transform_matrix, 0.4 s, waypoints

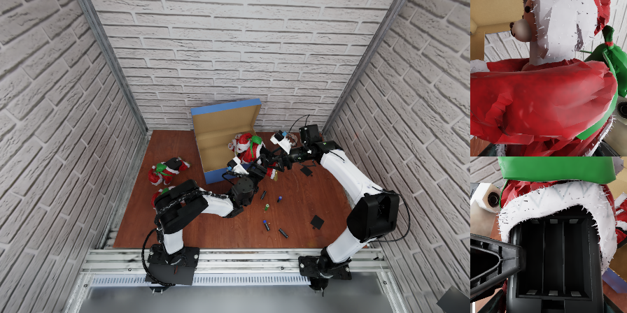R 355 -60 245, 11 83 -55, 91 -31 -27, 74. L 349 -14 241, 95 -30 11, -18 -22 96, 68. Camera -135 83 886, 61 1 -79, 7 -100 4
right matrix: 0.393 0.912 0.114 0.355 0.469 -0.305 0.828 -0.060 0.791 -0.272 -0.548 0.245; gripper: 0.074
left matrix: 0.263 -0.177 0.949 0.349 0.928 -0.224 -0.299 -0.014 0.266 0.958 0.105 0.241; gripper: 0.068

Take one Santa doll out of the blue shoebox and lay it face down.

right matrix: 0.390 0.913 0.122 0.357 0.477 -0.313 0.821 -0.061 0.788 -0.262 -0.558 0.244; gripper: 0.027
left matrix: 0.266 -0.186 0.946 0.349 0.928 -0.218 -0.303 -0.014 0.262 0.958 0.115 0.241; gripper: 0.058
